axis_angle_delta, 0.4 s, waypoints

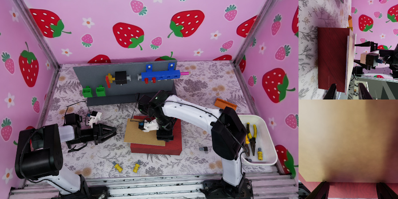R 234 -65 92, -3 -21 -98, 99 -15 0, 70. L 252 180 91, 18 -97 -18, 3 -18 98, 30. Camera -90 42 874, 55 -4 -84, -5 -100 1

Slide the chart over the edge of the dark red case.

right position: 0.3 2.0 0.0; rotation: 0.92 -0.35 -0.19 2.2; gripper: 7.0
left rotation: -0.98 0.13 -0.13 0.1; gripper: 3.0
